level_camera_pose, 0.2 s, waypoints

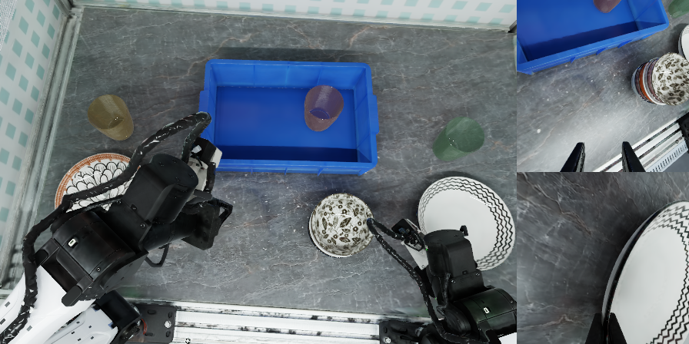R 367 798 78, 25 84 47, 65 -51 56, 5. L -58 618 130, 49 80 34, 85 -34 -40, 27. Camera 846, 1 96 29, 100 -1 0
R592699269525584547565449556005 L486655282549580534585466460027

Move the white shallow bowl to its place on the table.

R593700272529580552565443550000 L488653285548579538585469458028
